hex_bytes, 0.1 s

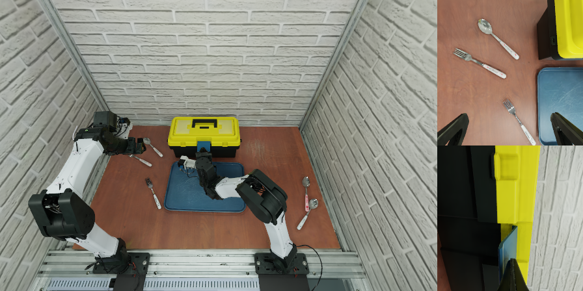R -68 736 560, -13 14 98, -1 -99 14, 0. L -365 677 518, 12 88 47, 99 -12 -3, 90. Camera 895, 1 78 62, 100 -1 0

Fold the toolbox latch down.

7FD7C582F7F9805808FFF800800800800800800001
